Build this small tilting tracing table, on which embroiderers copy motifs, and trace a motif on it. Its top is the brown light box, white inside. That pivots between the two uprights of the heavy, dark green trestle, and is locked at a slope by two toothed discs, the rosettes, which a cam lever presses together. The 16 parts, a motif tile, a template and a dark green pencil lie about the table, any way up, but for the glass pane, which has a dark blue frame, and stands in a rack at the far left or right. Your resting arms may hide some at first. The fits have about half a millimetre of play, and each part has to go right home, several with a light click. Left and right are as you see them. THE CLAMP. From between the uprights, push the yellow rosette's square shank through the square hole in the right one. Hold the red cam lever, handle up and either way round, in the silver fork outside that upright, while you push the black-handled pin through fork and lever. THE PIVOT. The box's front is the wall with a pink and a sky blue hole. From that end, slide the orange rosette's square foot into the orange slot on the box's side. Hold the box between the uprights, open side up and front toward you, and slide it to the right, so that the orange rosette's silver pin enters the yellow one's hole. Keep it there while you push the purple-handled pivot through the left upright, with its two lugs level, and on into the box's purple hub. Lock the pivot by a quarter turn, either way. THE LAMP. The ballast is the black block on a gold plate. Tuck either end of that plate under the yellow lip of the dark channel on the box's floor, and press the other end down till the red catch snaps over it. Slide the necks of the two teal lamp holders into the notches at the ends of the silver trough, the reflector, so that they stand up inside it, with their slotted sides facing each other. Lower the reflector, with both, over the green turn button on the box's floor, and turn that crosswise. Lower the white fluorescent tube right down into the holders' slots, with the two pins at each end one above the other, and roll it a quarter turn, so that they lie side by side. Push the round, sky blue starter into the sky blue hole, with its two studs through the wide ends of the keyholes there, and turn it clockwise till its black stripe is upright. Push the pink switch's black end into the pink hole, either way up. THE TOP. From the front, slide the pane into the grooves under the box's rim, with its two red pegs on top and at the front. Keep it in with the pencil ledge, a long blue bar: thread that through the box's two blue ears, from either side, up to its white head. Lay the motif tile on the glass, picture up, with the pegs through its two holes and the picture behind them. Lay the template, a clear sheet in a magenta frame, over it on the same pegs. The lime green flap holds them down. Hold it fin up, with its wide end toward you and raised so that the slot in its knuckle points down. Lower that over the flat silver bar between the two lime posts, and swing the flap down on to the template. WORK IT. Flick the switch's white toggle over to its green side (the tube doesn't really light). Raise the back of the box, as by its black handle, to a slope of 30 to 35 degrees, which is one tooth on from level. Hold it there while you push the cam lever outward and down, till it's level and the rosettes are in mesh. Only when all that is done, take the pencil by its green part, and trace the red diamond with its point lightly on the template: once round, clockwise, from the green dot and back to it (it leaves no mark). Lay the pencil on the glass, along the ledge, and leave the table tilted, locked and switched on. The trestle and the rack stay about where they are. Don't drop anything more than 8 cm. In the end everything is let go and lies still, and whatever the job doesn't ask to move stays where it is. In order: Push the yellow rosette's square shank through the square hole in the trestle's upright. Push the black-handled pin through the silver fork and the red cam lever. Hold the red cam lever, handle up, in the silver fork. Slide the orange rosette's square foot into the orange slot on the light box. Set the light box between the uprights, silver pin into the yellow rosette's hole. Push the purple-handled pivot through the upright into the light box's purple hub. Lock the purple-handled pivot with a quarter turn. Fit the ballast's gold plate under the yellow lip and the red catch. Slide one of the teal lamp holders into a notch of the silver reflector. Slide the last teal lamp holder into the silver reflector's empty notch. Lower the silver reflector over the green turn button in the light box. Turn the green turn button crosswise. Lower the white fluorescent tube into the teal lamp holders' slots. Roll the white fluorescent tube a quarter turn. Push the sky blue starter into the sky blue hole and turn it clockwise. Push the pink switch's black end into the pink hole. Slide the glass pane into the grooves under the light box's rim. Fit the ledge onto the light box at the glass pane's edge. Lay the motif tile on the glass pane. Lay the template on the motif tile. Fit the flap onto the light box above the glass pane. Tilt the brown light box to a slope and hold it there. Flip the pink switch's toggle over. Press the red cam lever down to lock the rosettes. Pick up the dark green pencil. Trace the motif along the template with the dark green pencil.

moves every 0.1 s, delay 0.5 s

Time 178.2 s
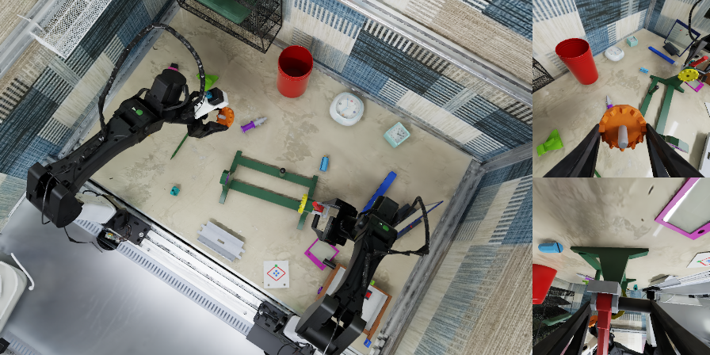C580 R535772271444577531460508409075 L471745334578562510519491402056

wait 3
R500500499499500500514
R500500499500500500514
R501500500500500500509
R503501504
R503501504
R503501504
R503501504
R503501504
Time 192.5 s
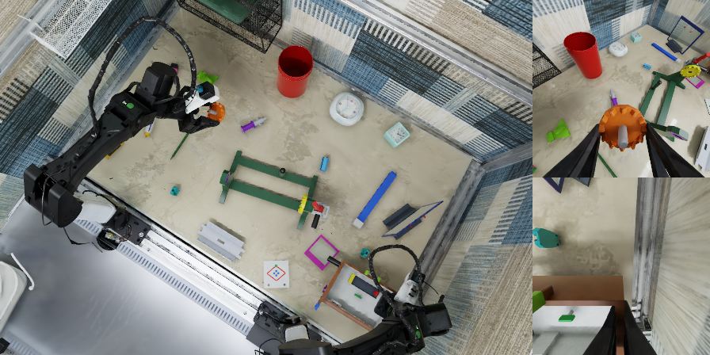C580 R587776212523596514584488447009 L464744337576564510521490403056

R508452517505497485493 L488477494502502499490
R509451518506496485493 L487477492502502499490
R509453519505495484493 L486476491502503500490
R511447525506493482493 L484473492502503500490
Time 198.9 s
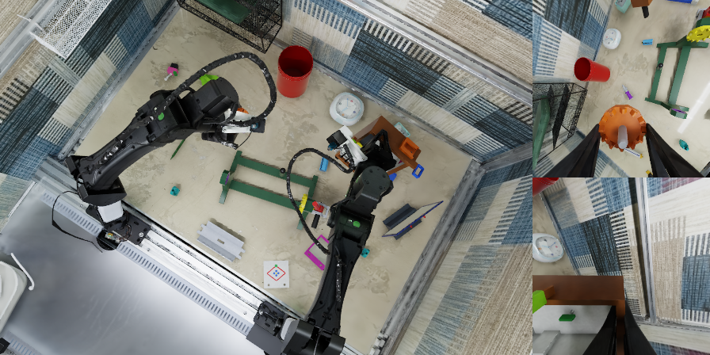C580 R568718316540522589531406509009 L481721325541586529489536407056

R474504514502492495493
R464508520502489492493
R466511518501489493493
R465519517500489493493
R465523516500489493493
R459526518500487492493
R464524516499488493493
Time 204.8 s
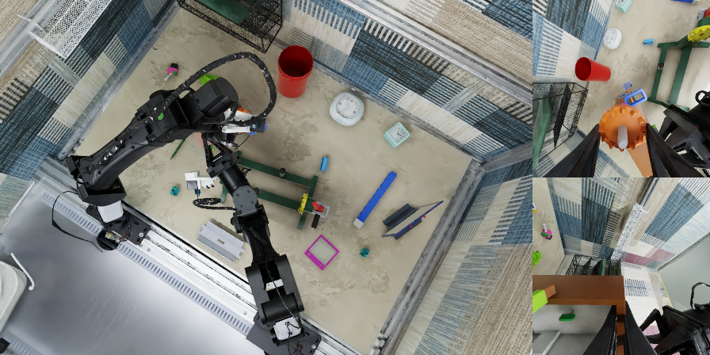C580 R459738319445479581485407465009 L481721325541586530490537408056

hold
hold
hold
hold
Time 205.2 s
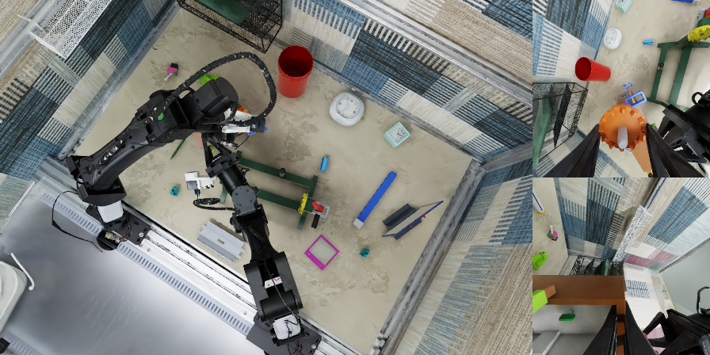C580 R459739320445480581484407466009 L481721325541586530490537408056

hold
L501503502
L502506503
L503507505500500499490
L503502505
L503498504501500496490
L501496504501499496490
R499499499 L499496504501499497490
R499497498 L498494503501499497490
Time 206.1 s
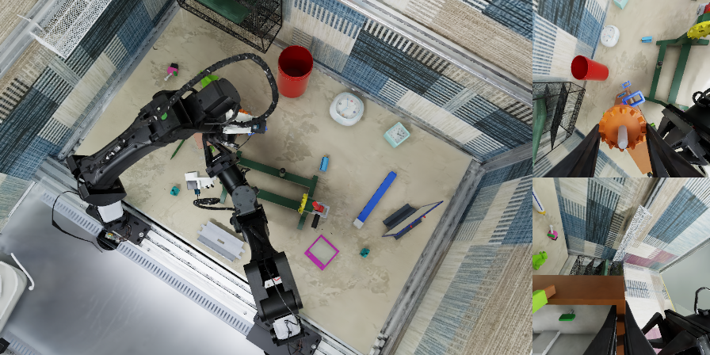C580 R459739320445480581484407466009 L481725325539588528488534407056

R499495497 L497492503501499497490
R499495497503499499493 L497492503501499497490
R499495497503499499493 L497492503501499497490
R499495497 L497492503501499497490
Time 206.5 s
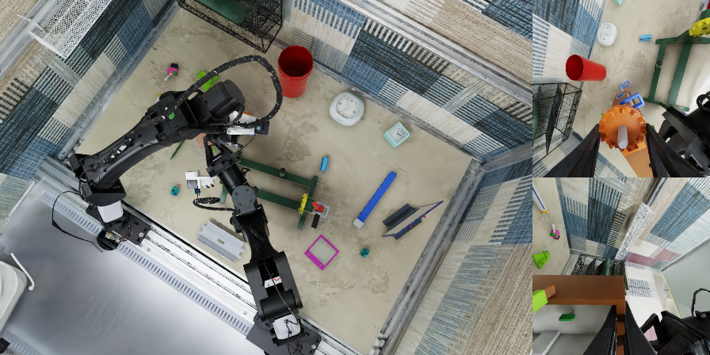C580 R460740320447481582484407468009 L483727325539588527488534407056

R499495497 L497492503501499497490
R499495498 L497492503501499497490
R500496498 L498493503
R500497499 L499495503
L499497503
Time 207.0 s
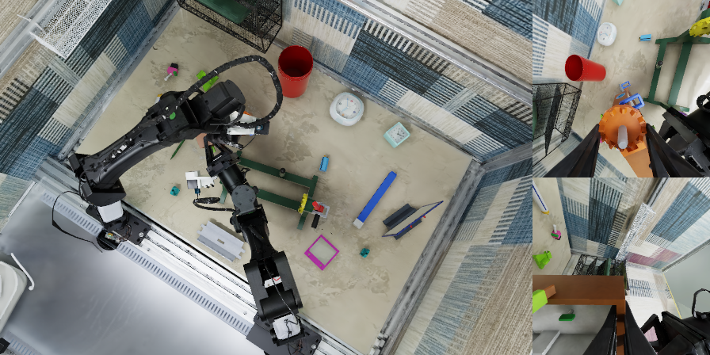C580 R460740320446481582484407468009 L483728325539588526488533406056

L499499502
L499500502
hold
hold
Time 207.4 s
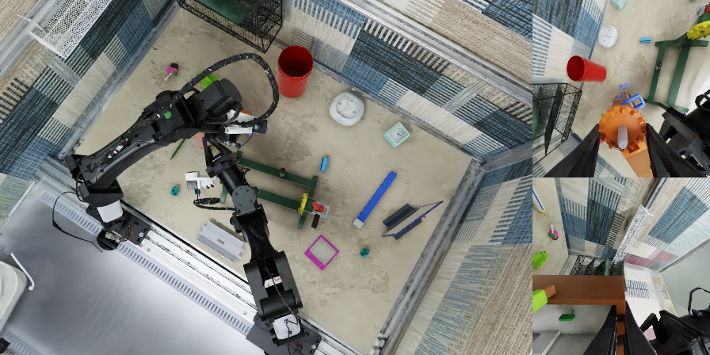C580 R459739320445479581483408465009 L482726325541587526489534406056

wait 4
L498501503502499500490
L496502505
L496502504
L497501504
L499500502
hold
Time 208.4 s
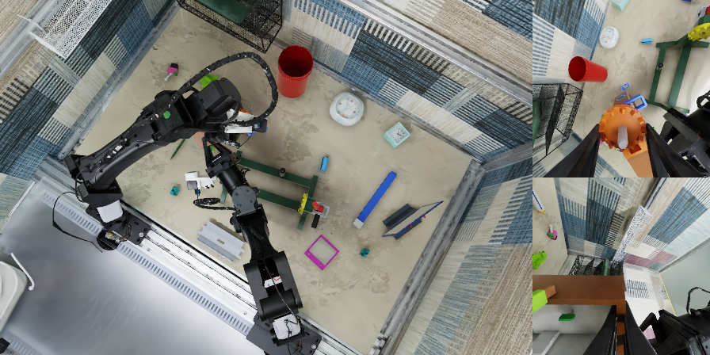C580 R459739320445479581483408465009 L482726325542587527489534407056

hold
hold
hold
hold
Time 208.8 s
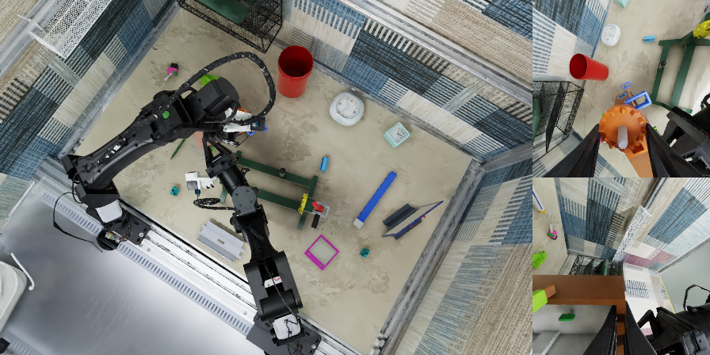C580 R459739320445479581483408465009 L481727327541587528491535407056

hold
hold
L500498499
L501498499
L501498499
L501498499
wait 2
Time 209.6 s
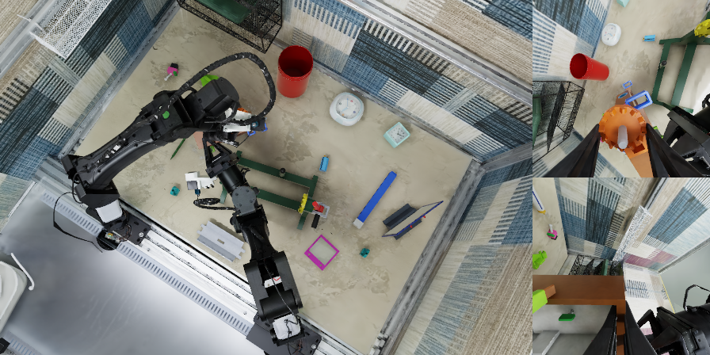C580 R459739320445479581483408465009 L481727327541587529490536407056

hold
R500502501 L500501498
L500501498
L501501498
L502501498
L501501498
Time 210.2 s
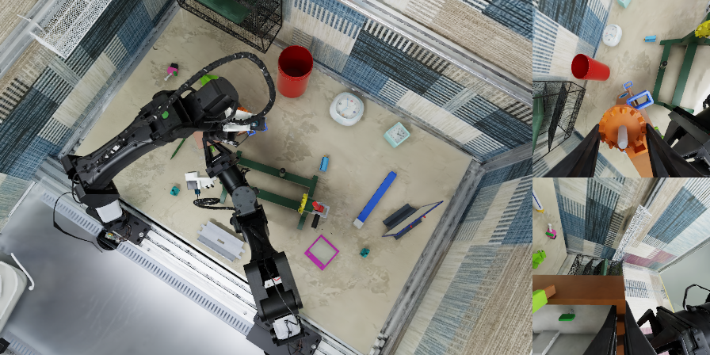C580 R459739320445479581483408465009 L481726327541586529491536407056

hold
L500502500
L500502499
L500502500
L500502500
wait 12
L501503499
L501505499499501500490
L499506498
L496507497
L494505497
R500497499 L491501496
R500494498503500500493 L492498495
R501494498503500500493 L494497496
R501494499503500500493 L495497495
R501495499 L495498496
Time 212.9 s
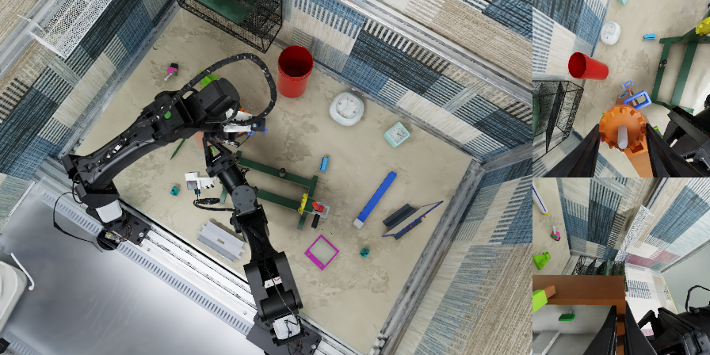C580 R459741320445482582483407468009 L481729327540587528490535407056

R501495499 L496498496
R500496499 L495499496
R500497499 L496499496
R500498499 L497501497
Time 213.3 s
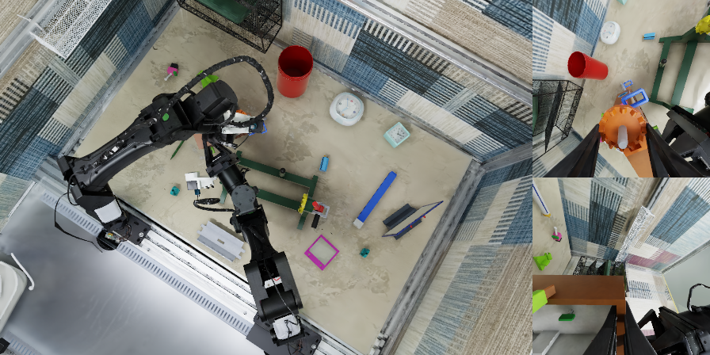C580 R459740320445482581484407468009 L480729326541587529491536407056

R501499500 L498502497
L498504498
L498504498
L498504498
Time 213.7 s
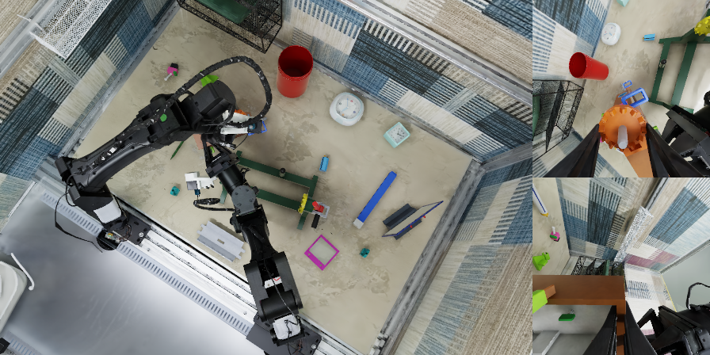C580 R459739320445480581484407466009 L479728326542586530491536407056

L498504498498500502490
L498504498498500502490
L498503498498500502490
L499503498
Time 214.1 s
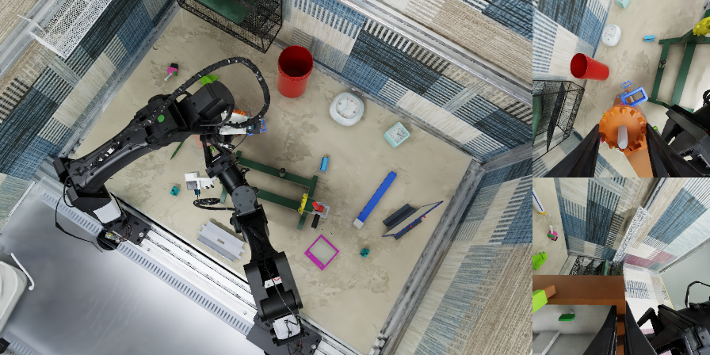C580 R459739320445480581484408465009 L479727326543585530491537407056

L499503499
L500502499
L500502499
L500502499
L502502499
L503502500
L503502500
L502502500
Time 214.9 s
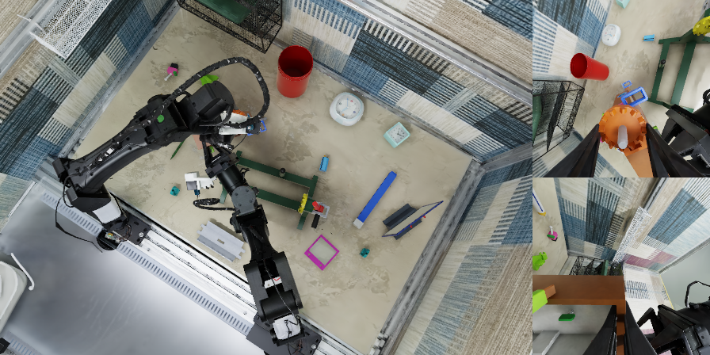C580 R458739319444480580484408465009 L479727326542586529490536407056

L502502500
L502502500
L502502500
L500502500498500500490
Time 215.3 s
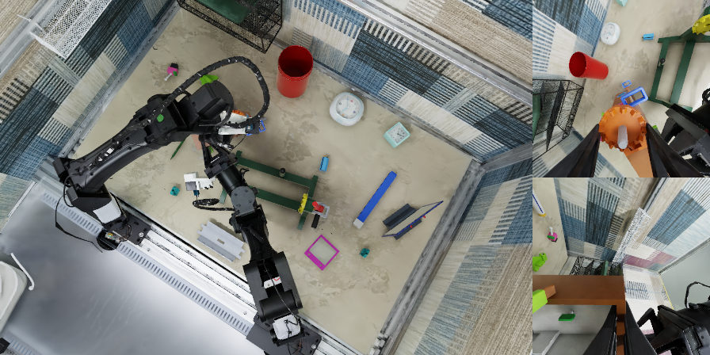C580 R458739319444480580484408465009 L479727325541586529490536407056

L498503500496499500490
L498502499497499500490
L498501498499499500490
R501498500 L498499498502498501490
R501498500 L497499498503497501490
R501498500 L495499499502498501490
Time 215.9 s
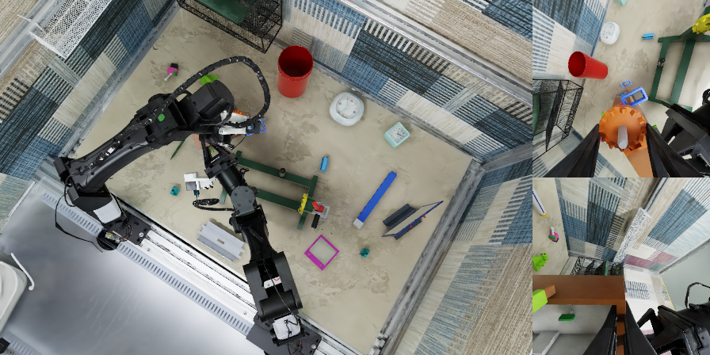C580 R458739319444480581483407466009 L479728326541587528490535407056

R501498500 L494499499500498501490
R500497500 L493498499499499500490
R500497500 L492498500497499499490
R501497500 L492499499499499500490
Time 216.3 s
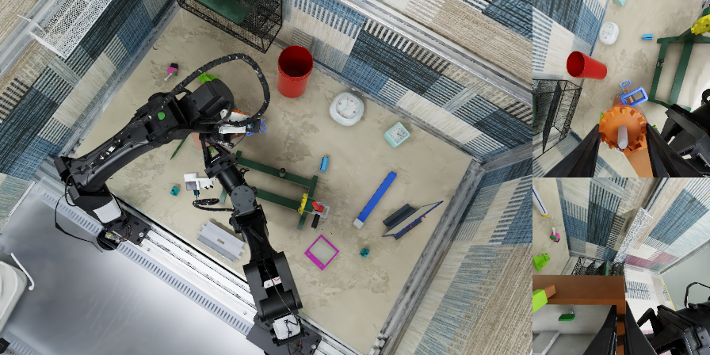C580 R458740319444481581483407466009 L479728326542587527491534406056

R500497500 L493499497501499501490
R500497500 L492500497503499502490
R500497499 L491500498503498502490
R500497499 L489500498502498502490
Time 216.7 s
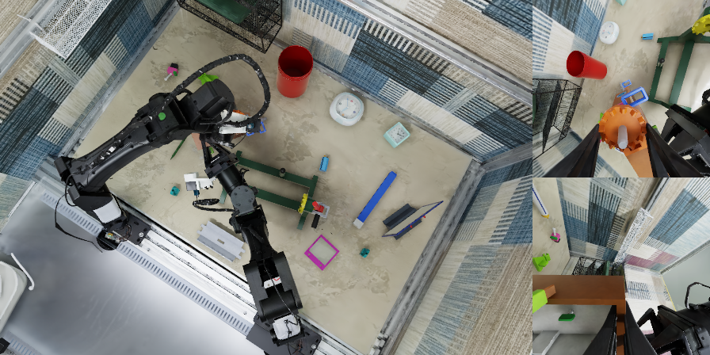C580 R458740319444481581484407467009 L479728326542587527491534406056

R500496499 L489500498
R500497499 L489500498
R500497499 L489500498
R500497499 L489500498501498502490
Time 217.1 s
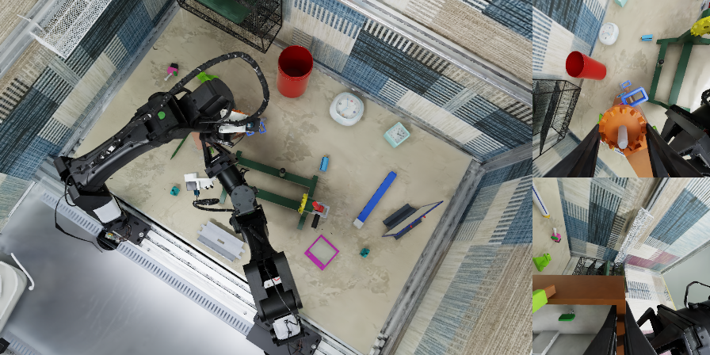C580 R458740320444481581484407467009 L479729326542587527491533406056

R500497500 L490500498
R501497500 L491500498
R503497501 L493500499
R503498502 L494502500500499503490
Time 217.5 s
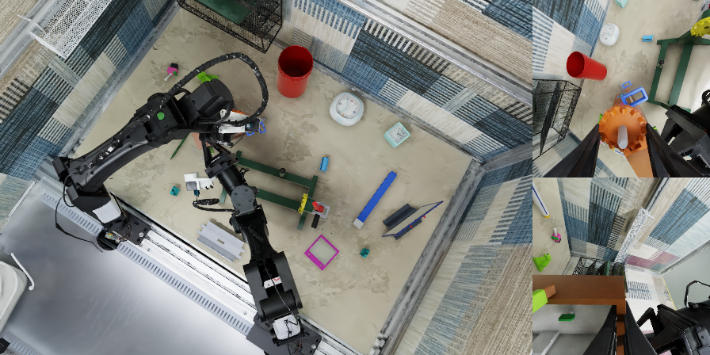C580 R458740319444481581484407467009 L479729326543586527491534406056

R503499502 L494503500499499503490
R503499502 L494502500
R503499502 L495502500
R504499502 L495502499
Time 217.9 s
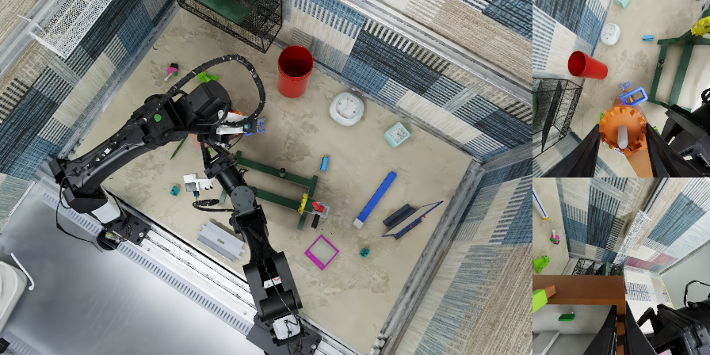C580 R457740319443480580484407466009 L478728325543586528492535407056

R503499502
R502499501 L502499501
R502499501 L502499501
R502499501 L502499501
L502499501
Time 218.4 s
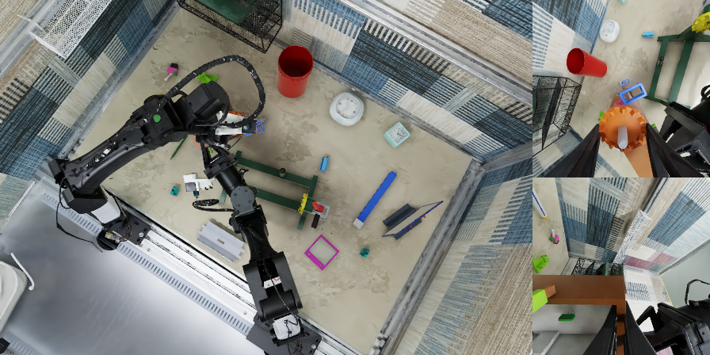C580 R458740319444480580484407466009 L476729325540587528492534406056

L503500500
L503500500
L503500501
L502500501
L502500501
L503501500
L502501501
L502501501
L502501501
L503501500
L502501500
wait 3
L498502499
L494503498
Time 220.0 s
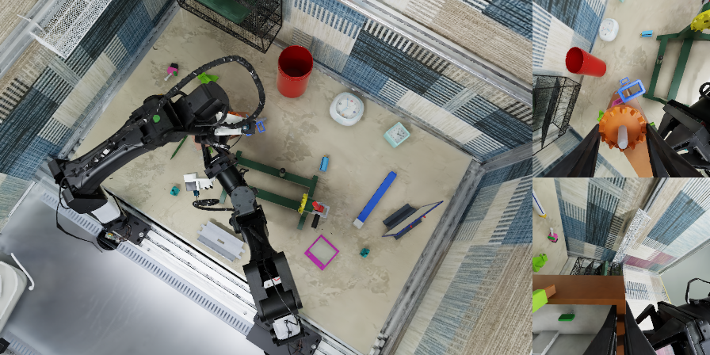C580 R458739319444480580484408465009 L476728325541587528492534406056

L494502498
R498499499 L490501495
R498497499 L487501494
R498497499 L487501494
R498497499 L485503493
R499497499 L483504492498500503490
R500497499 L484504492498500503490
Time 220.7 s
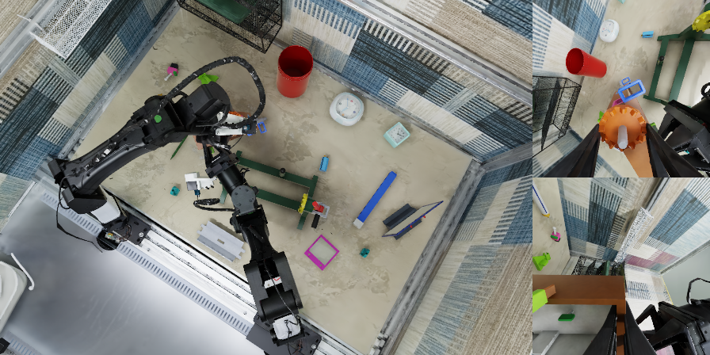C580 R459740320444481581483407467009 L477729325542586528492535407056

R501497500 L485504493498500504490
R502498500 L486504493498500504490
R502497500 L486504493498500504490
R502498500 L486504493498500504490
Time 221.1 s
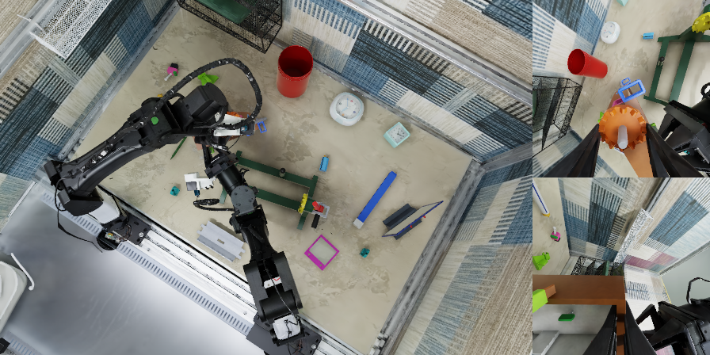C580 R458740319444481581482408466009 L476729325543585529492536407056

R502497500 L486504493498500504490
R502497500 L486504493498500504490
R502498500 L486504493498500504490
R502498500 L486504493498500505490
R502498500 L486504493498500505490
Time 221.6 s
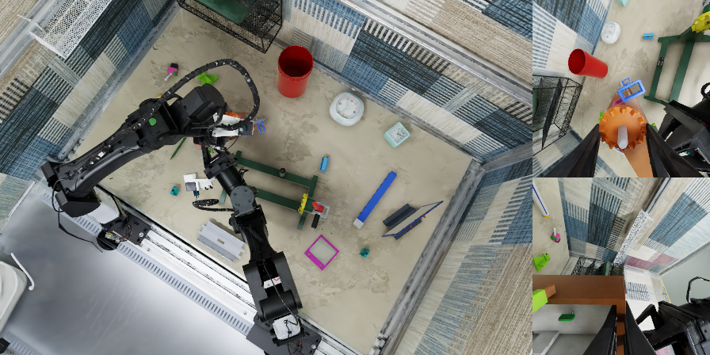C580 R458740319444481580482408466009 L475729325544585529493536407056

R502498501 L486504493498500505490
R502498501 L486504494498500504490
R502498500 L486504493498500504490
R502498500 L486504493498500505490
R502498501 L486504494498500505490
R502498501 L486504493498500505490
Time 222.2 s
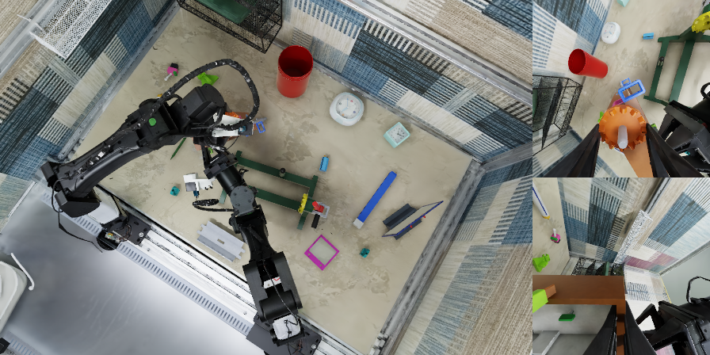C580 R457740319443481580483408466009 L475729325544585529493536407056

R502498501 L486504493498500505490
R502498500 L486504493498500505490
R502498501 L486504493498500505490
R502498501 L489503495498500504490
R501498500 L492502496499500503490
R501498500 L494501497
R501499500 L496501497499500502490
R501499500 L498501499500500501490
L497502499
L497503499
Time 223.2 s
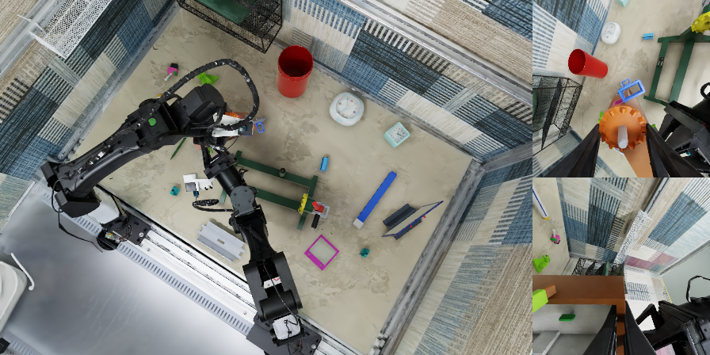C580 R457740319443481580484407466009 L475729325544585529493536407056

L496503499
L496503499
L495503500
L495503500
L495504500
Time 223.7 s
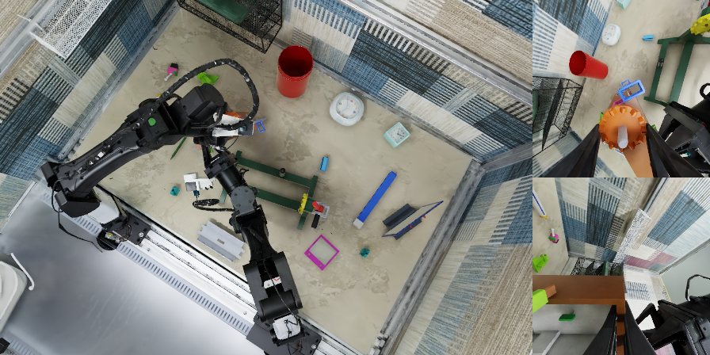C580 R458739319444480580484407466009 L476728325545584529493536407056

L495504499
L495503499
L495503499
L495503499
L495503499
L495503499
L495503499
L495503499
L496503499
L496503498
L496503498
R501500501 L496503498497499504490
R503498501500501500493 L496503498496499506490
R504498501501502501493 L495504497496499506490
R504498501 L492505496497499506490
R503497501 L490504495498499503490
R503497501 L489505495498499502490
R503497501 L488505495
R503497501 L488505494
R503496501 L488505494498500503490
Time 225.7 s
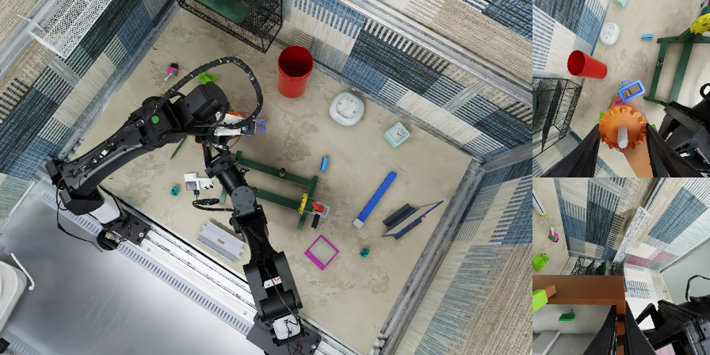C580 R458739319445480581485407466009 L477729325543586528492535407056

R503496501 L488505494497500504490
R503496501 L487505494497499505490
R503496501 L486506493496499507490
R503497501 L485506493496499507490
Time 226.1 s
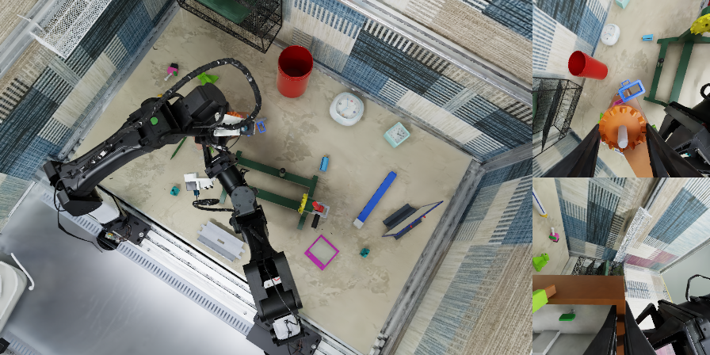C580 R458739319445480581484407466009 L476729325544585529492536407056

R503497501 L485506493496499507490
R503497501 L484507493496499506490
R503497501 L483507492496499505490
R503497501 L483507493497499506490
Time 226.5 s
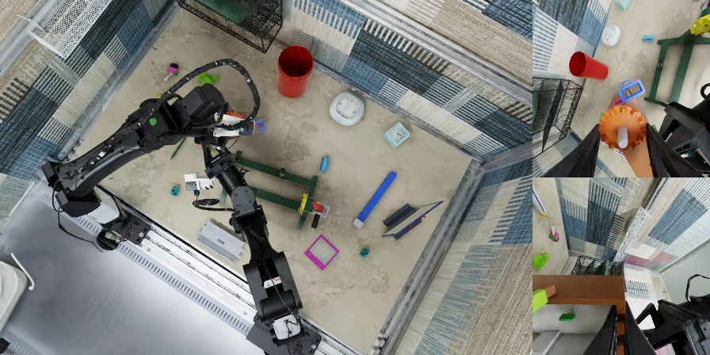C580 R458739319445480581483407466009 L476729325545584529492536407056

R502497501 L483507493496499506490
R501498500500500501493 L485506493497499505490
R499499499500499500493 L487505494497500504490
L487505494497500505490
L487505494497499505490
L487505494497499505490
L487505494497500505490
L487505494497500505490
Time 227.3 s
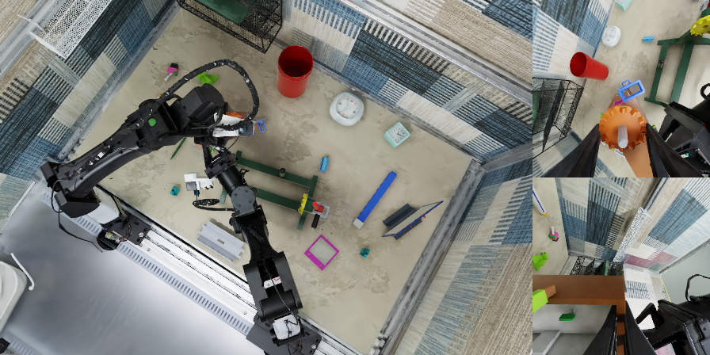C580 R458739319445480581483408465009 L476728325546584529492537407056

L487505494497499505490
L487505494497499505490
L487505494497499505490
L487505494497499505490
L487505494497499505490
L487505494497499505490
L487505494497500505490
L487505494497499505490
L487505494497500505490
L487505494497499505490
L487505494497500505490
L487505494497500505490
L487505494497499505490
L487508494496500507490
L486511493495500510490
L483513493494500511490
L481514492494499512490
L480514491494499512490
L478515490494499512490
L477516489494499512490
L477516489494500512490
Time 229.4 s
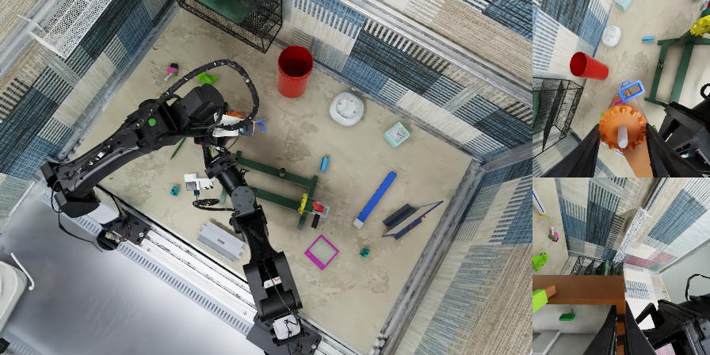C580 R458739319444480581484407466009 L476729325545584529492536407056

L477515489494500511490
L477515489494500510490
L477514489495500509490
R501498500 L477512489496500507490
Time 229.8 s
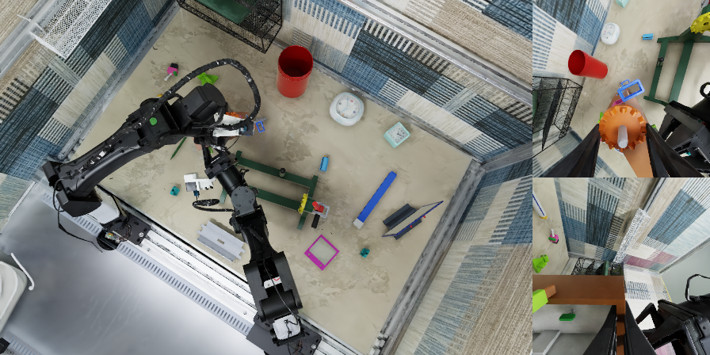C580 R458739319444480580485407466009 L476729325544585529492536407056

R501497500 L477511489496501507490
R502496501 L478510489496501506490
R502496501 L479511490496501507490
R503496501 L480511490496501508490
R503496502500502502493 L480511490495501509490
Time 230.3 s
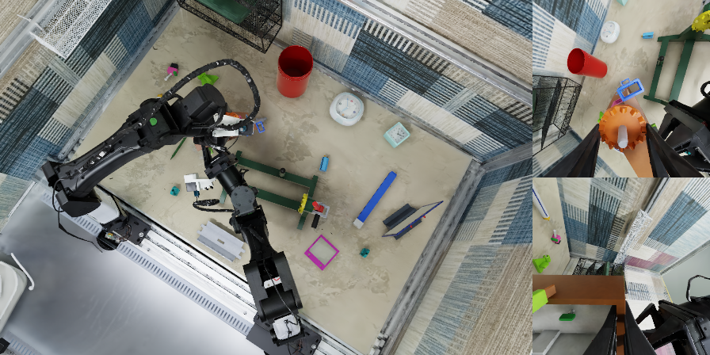C580 R458740319443481580484407466009 L475729325544585529493536407056

R503496502500502503493 L480512490495501509490
R503497502500502503493 L480511490495501509490
R503496502500502503493 L480511490495501509490
R503496502500502503493 L480511490495501509490
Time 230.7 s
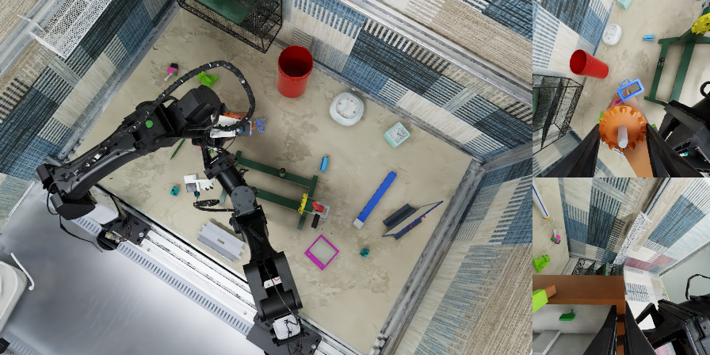C580 R457740319442481579482408465009 L475729324546584530494537407056

R503496502500502503493 L480511490495501509490
R503496502500502503493 L480511490495501509490
R503496502500502503493 L480511490495501509490
R503496502500502503493 L480512490495501509490
R503496502500502503493 L480511490495501509490
R503497502500502503493 L480511490495501509490
R503496502500502503493 L480511490495501509490
R503496502500502503493 L480511490495501509490
R503496502500502503493 L500500500500500500490
R503496502500502503493
R503496502500502503493
R502497501500502503493
R502497501
R502497501 L498501500
R502497501 L498501500
R502497501 L498501500
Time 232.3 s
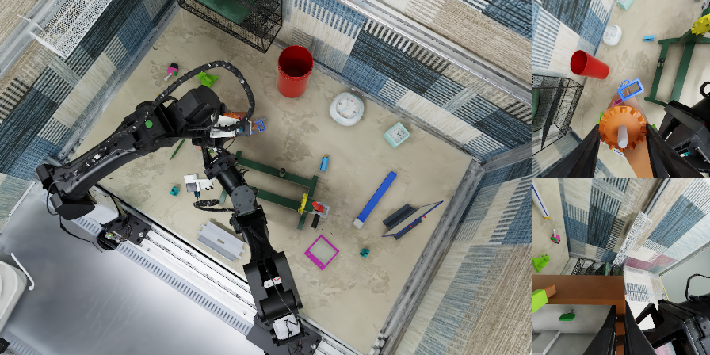C580 R458740319442481579482408465009 L475729324546583530494537407056

R502497501 L498501500
R501498501 L498501499500500501519
R501498501 L497502499500500501519
L497502499499500502517
R488508495499494495492 L503493503
R483509493499492494493 L501495501
R484509493499492494493 L501496501
R484510494499492494493 L501496501
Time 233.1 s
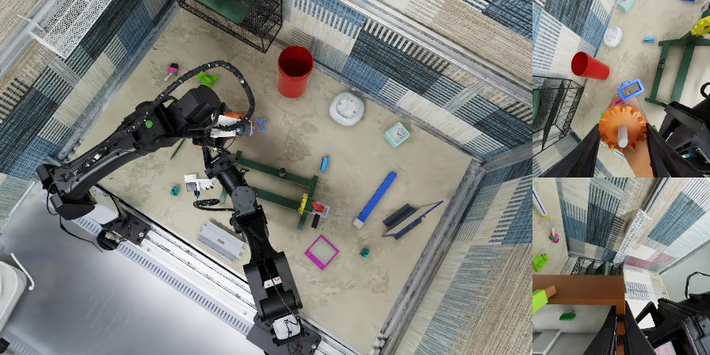C580 R462737321450477583486407465009 L474731324544585529493535407072

R485509494498492494493 L502496501
R486509495498493495493 L503496501
R488509496498494496493 L504496502502500497500
R490508497497495497493 L506495503502500496500
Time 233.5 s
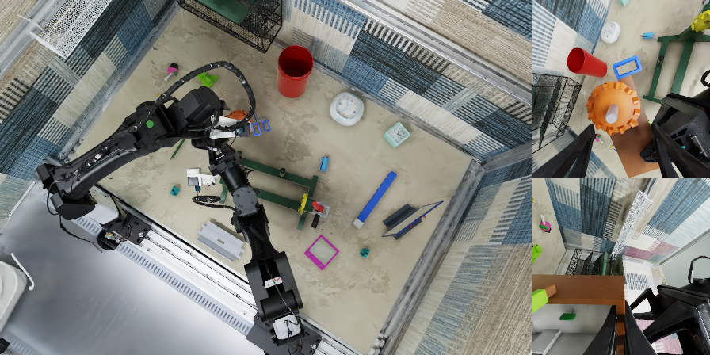C580 R463737321451476584486407465009 L474730324545585530494536407073

R492507497497497498493 L506495503502500496500
R493506498498497499493 L507495503502500496500
R496507499 L507495503502500496500
R497507499 L506495503502500496500
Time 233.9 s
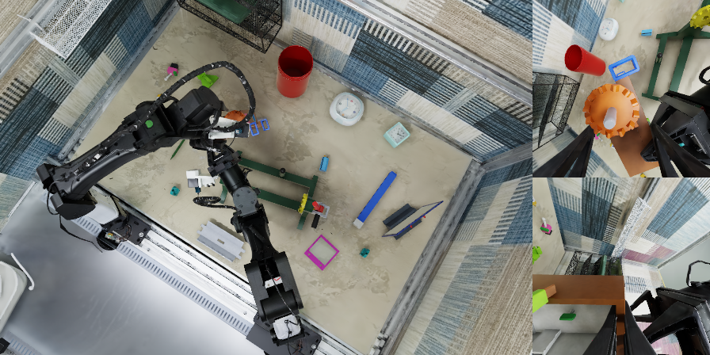C580 R461737320448477582484408464009 L473731324543586529493535407073

R498507500 L506495502502500496500
R499507500 L506495502502500497500
R498506500 L504494502502500497500
R498506499 L503494503502500497500
